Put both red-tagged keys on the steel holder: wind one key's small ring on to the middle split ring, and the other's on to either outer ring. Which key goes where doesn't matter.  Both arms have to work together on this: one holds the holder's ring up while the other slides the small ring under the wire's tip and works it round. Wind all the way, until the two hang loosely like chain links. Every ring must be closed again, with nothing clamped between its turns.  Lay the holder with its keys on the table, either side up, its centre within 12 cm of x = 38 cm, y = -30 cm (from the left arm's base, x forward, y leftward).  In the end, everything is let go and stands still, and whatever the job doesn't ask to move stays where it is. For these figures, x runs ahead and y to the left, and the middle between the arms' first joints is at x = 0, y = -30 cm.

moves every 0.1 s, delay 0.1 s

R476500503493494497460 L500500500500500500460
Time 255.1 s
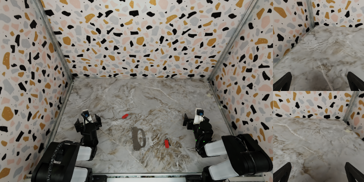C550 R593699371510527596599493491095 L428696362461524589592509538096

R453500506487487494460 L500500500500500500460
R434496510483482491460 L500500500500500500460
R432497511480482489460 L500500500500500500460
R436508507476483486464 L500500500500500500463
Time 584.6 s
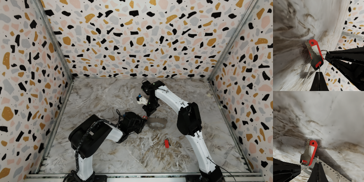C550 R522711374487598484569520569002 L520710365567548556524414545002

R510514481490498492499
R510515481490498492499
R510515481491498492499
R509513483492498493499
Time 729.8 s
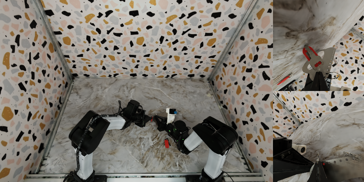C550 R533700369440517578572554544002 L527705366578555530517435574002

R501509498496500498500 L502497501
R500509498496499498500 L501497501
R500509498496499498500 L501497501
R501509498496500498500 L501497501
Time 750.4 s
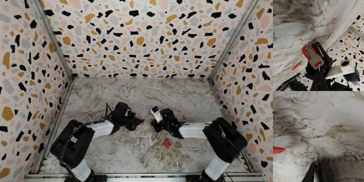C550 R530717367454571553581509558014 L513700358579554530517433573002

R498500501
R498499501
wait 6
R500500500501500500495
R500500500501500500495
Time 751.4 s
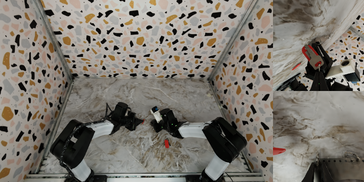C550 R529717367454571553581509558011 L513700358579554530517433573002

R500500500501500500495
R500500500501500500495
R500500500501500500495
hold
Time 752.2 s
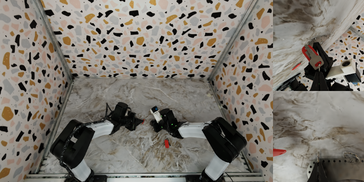C550 R529717367454570554581509558002 L513700358579554530517433573002

R501501498
R501502498
R501502499
hold
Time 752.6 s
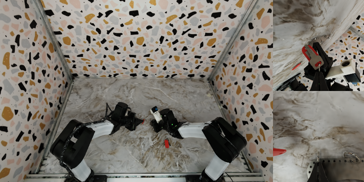C550 R529717367454571554581509558002 L513700358579554530517433573002

hold
hold
R500500500499500500490
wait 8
R501497501501500501499 L500501501502501502500
R501493502502500502499 L499501502505501504500
R503487502505500504499 L498500503511503508500
R504481502507500507499 L498498504517504511500
R506473502509500509499 L498494506525506515500
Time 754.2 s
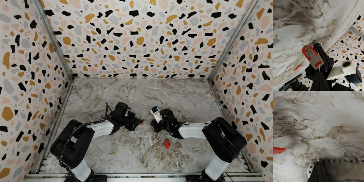C550 R531717367454570555581509557002 L512700359576556533523430567002

R507465503511500511499 L499492506530508518500
R505458505514500513499 L500491505535509520500
R505456505515500514499 L499492506537510522500
R506456504515500514499 L499492506539510523500
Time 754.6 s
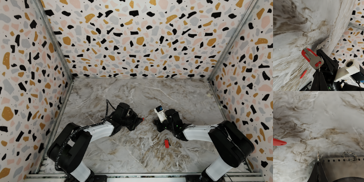C550 R534710367450562560582511557002 L512698359571557541538420546002

R507454504516500514499 L499489508540510523500
R508453504516500514499 L500486508542510523500
R509454503516501514499 L501483509543510522500
R506459499514501513499 L501481510543510521500
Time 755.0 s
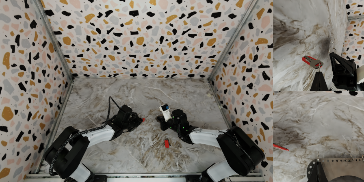C550 R538702368446551567582513556002 L512697358565557551559421513002

R502463495512501512499 L502479511544509521500
R499465492511501511499 L502477511544509520500
R498466492510501510499 L503475510545509520500
R498468492510500510499 L503473509545509520500
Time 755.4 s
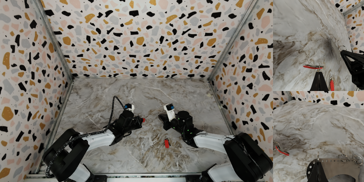C550 R539695366444542571582515556002 L512695358561550561573435479002

R498470492509501509499 L503471509545509519500
R499473492509501509499 L504470508545509519500
R498474492508501508499 L504470507545509519500
R499475494508501508499 L504473506542509518500
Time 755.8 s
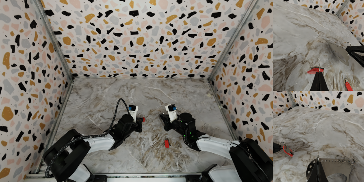C550 R539691364442537573581516556002 L512692359561538570579463451002

R499475495508501507499 L504478505538508517500
R499477495508501507499 L504484505531506514500
R499478495508501507499 L503489503526505512500
R499479496507501506499 L503492503519503508500
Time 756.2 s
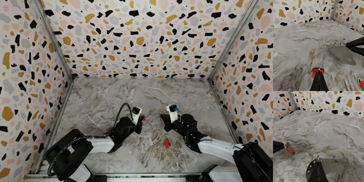C550 R539689362441533574581517556002 L513689359563527573577492437002

R499480496507500506499 L503494502514502505500
R499481497506500506499 L503494503510500502500
R499484497506500505499 L502494502507500501500
R499485498505500505499 L502494502506499500500
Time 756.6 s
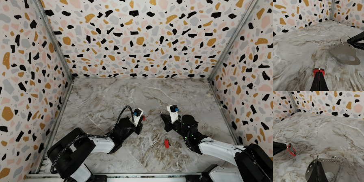C550 R539687362441532574581517556002 L513689359563525573576498435002

R499485498505500505499 L502495502505499500500
R499485498505500505499 L502495502505499500500
R499486498505500504499 L502495502505499500500
R499489499504500503499 L502496502504499500500
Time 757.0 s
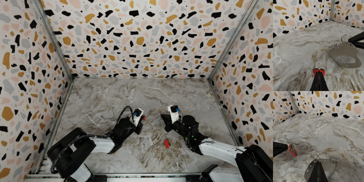C550 R539685362441529575580518557002 L513688359563524574576500435002

R499493500503500502499 L501497501
R500497501 L500498501
hold
hold
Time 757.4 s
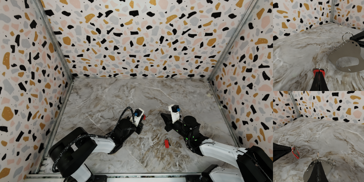C550 R539683362440525576580518558002 L513687360562522575577501436002

R501502500
R501503500
R500502500
R500502500
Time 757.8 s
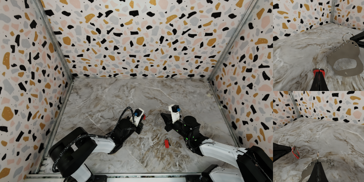C550 R539683362440525576580518558002 L513687360562522575577501436002

hold
hold
hold
hold
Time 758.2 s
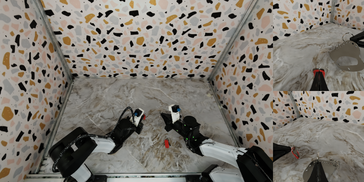C550 R539683362440525576580518557002 L513687360562522575577501436002

hold
hold
hold
hold
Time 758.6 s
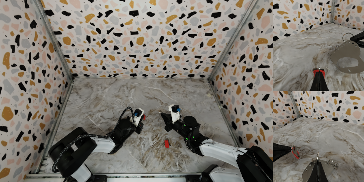C550 R539683362440525576580518557002 L513687360562522575577501436002

hold
hold
hold
hold
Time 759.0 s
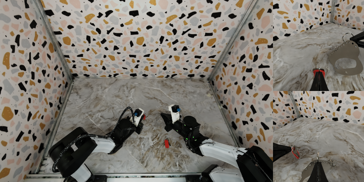C550 R539683362440525576580518557002 L513687360562522575577501436002

hold
hold
hold
hold
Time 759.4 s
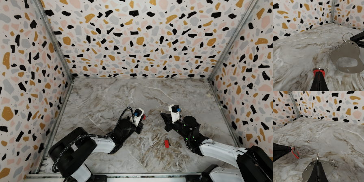C550 R539683362440525576580518557002 L513687360562522575577501436002

hold
hold
hold
hold
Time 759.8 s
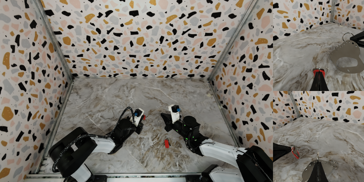C550 R539683362440525576580518557002 L513687360562522575577502436002

hold
hold
hold
hold
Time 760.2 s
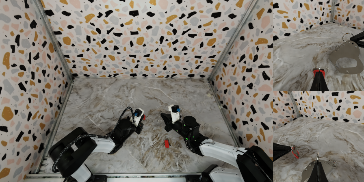C550 R539684362440526576580518557002 L513687360562522575577502436002

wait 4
R500499501501500501499
R499498502502501501499 L501499501
R498500503503501502499 L501499501501501500500
R497500503504501502499 L502500502502501500500
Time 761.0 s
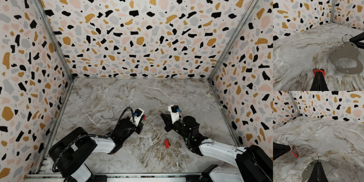C550 R538685362440527576580518557002 L513688360562522575577502436002

R498500503504501503499 L502499502503501500500
R499499501504501503499 L504497502504501500500
R497497503505501504499 L504493503506501500500
R494497504504501504499 L505491504507501500500
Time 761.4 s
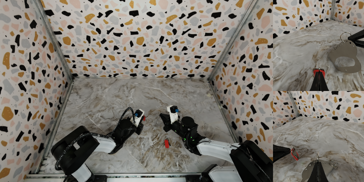C550 R537686363441525577580517557002 L513690360562524575577502436002

R490497505504501504499 L505491505507501500500
R489498506504502504499 L505490506507501500500
R487499507504502504499 L506488506508501500500
R487498510504502504499 L506486507508501499500
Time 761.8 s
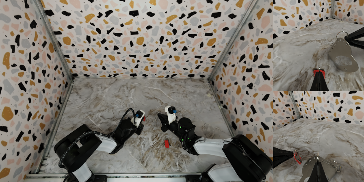C550 R533688364440521577580517558002 L514693360562525574576506435002

R488498510503502504499 L507485508509501499500
R489499509503502503499 L507484508509501499500
R493497507503502503499 L507483508508501498500
R493494506503502503499 L507482508508501498500
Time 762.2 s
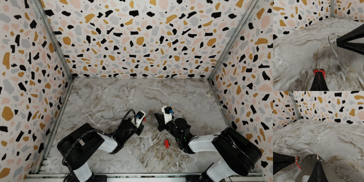C550 R530691365440521577580517558002 L514694361562525574575509435002

R493491507504502504499 L508482508508501497500
R493490507504501504499 L508482507507501497500
R493491507504501504499 L507483507507501498500
R493491507503501504499 L507482507507501498500
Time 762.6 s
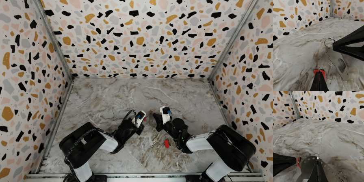C550 R528692366441520578580516557002 L515694361562525575575511434002

R492492506503501504499 L507483507507501497500
R493493505503501504499 L507484506506501497500
R495492504503501504499 L506484506506501497500
R497490504503501504499 L506482505506501497500
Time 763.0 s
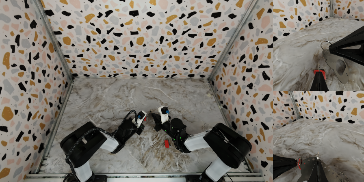C550 R526693367440520578580516557002 L515695362562525575575512434002

R498489504503501503499 L506482505506501497500
R498489504502501503499 L506482505505501497500
R498491503502500503499 L505484505505501497500
R499493502 L503490503503501498500
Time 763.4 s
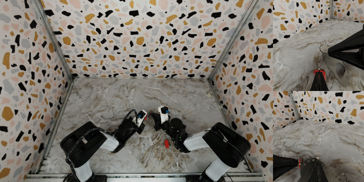C550 R526691368441518579581517557002 L516692363563521575575513434002

R500496500 L502495500
hold
hold
hold
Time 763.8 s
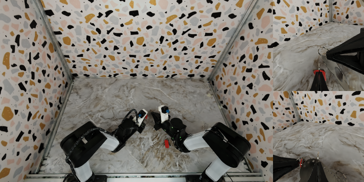C550 R526690368441516579580517557002 L517690363563519575574513434002

hold
R501498500 L500499500
R502497499501500501499 L501499500501499500500
R505496498502500501499 L504499499502499501500
R507494496503500502499 L506498499503499502500
R512494493504500502499 L510498497504499503500
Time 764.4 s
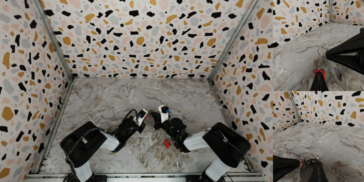C550 R526689368440514579580518557002 L518689363564518575574514434002

R516495490504500502499 L514499496504499504500
R519495488504500502499 L516502494504498505500
R521495488504500502499 L517503495505498505500
R521496487504500502499 L517504494505498506500
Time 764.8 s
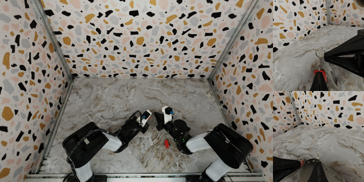C550 R531688366441510580580518557002 L523688361565516575572519433002

R520497487504499502499 L516503495505498506500
R514498489503499501499 L510502497503498504500
R512499491 L509502498503498504500
R511499491502499500499 L507505498502498504500
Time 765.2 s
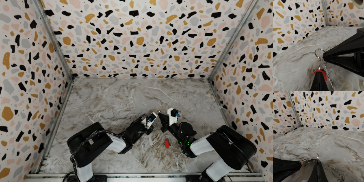C550 R536687364441507580580518557002 L528687359565514575571525434002

R512499491 L508506497502498504500
R509499492 L506506497501498503500
R508500493502500500499 L505506498501498503500
R508501493 L505505498501499503500
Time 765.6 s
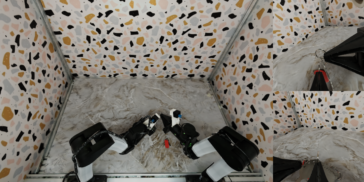C550 R539686362441505580580519558002 L531687358565514575570528434002

R509502493 L506505498
R509504494 L506505498
R508504495 L505506498
R506504495 L502507498
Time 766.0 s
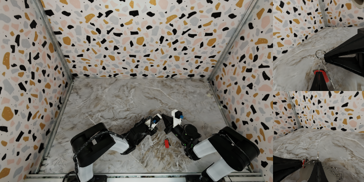C550 R541686362441504581580519557002 L533686357565513575570529434002

R503504495 L500508499
R502505495 L499509500499499502500
R502505495 L499509500
R502506496 L499509500
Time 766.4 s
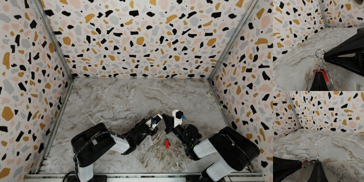C550 R541686362441503581580518558002 L533686357565513575569529434002

R502506496 L499506500
R501503498 L499503499
R501502499 L500502499
L500502499
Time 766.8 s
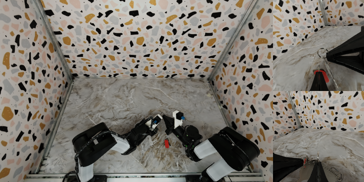C550 R542687361441504580580518558002 L533687357564514575570529435002

L500502499
hold
hold
hold
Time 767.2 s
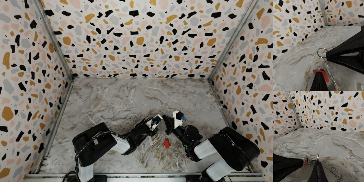C550 R542687361441504581580518558002 L533688357564515575570530435002

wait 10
L500501500
L501501501
L503501501
L505500502
L508497503
L509494504
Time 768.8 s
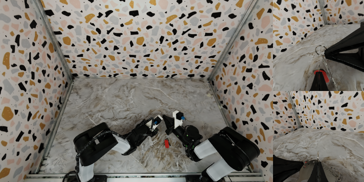C550 R542687361441504581580518558002 L534690357564516575569530434002

L509491506
L508491505
L506493505
L505495504
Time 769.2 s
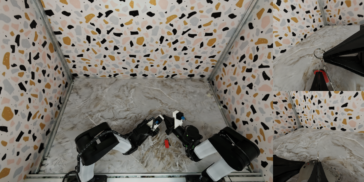C550 R542687361441504581580518558002 L535688358565515575569530434002

L504496503
L504497503
L504497503
L503497503
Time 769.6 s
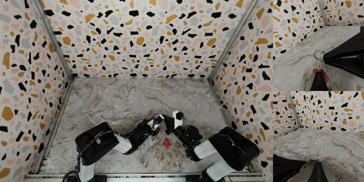C550 R542687361441504581580518558002 L536687358564514575570530435002

L502499501
hold
hold
hold
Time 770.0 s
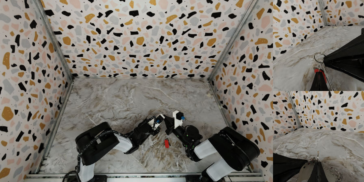C550 R542687361441504581580518558002 L536688358564515575570530435002

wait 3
L502499499499502499500
L503500497498505499500
L504500495496510499500
L505500494494514498500
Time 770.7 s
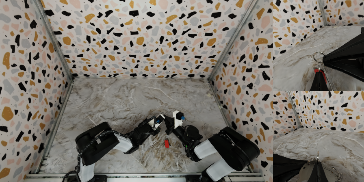C550 R542687361441504581580518558002 L537688358566516574568530433002

L505499493492520496500
L505496491491524494500
L504492491490527493500
L503489491489528492500
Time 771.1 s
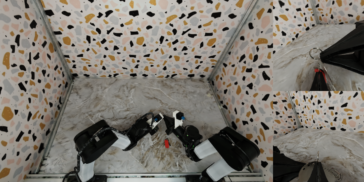C550 R542687361441504581580518558002 L537691359579521558555520419002

L502487493490527492500
L501486494491524492500
L501488492494518494500
L501492493495515495500
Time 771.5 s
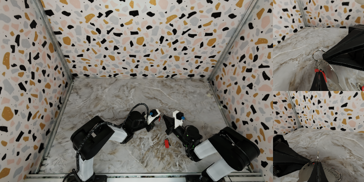C550 R542687361441504581580518557002 L537689360588520543541511410002

L500495496495512496500
L499496499496509497500
L498499501497506498500
L497503501497504499500
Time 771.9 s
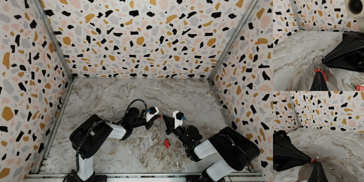C550 R542687361441504581580518557002 L537686360592517535534509406002

L497504501497503499500
L497503502497502499500
L497502501
L498501500
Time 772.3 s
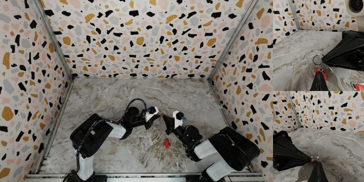C550 R542687361441504581580518557002 L537687360592518534533507406002

L498501501
L498501501
L498501501
hold
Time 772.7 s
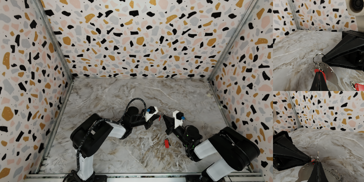C550 R542687361441504581580518557002 L536688360593518533532505405002

hold
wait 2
L500498500500500499500
L500497500499499498500
R499501500499501500499 L501496500497499497500
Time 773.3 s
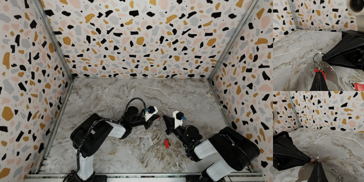C550 R542687361441504581580518557002 L536688360593518532532504405002

L501495500495498495500
R500500501 L501496499493498494500
L502496498492497493500
R499499500 L502499496492497494500
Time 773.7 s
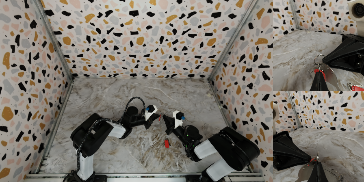C550 R542687361441504581580518557002 L537686360593515533533497406002

L501501496493497495500
L500503496495498497500
L500506495496498499500
L500507495497499500500
